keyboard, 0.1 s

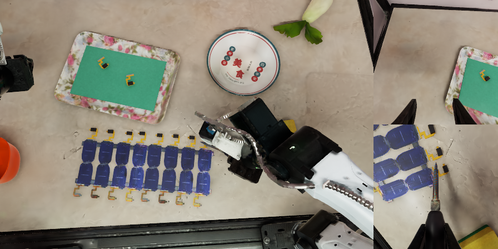R 120 666 119, -24 96 16, 43 -4 90, 23. L -364 606 306, -7 73 68, 100 0 10, 50. Camera 750, 2 96 27, 100 -2 0

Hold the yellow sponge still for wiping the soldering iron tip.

R> d3 f1 x23
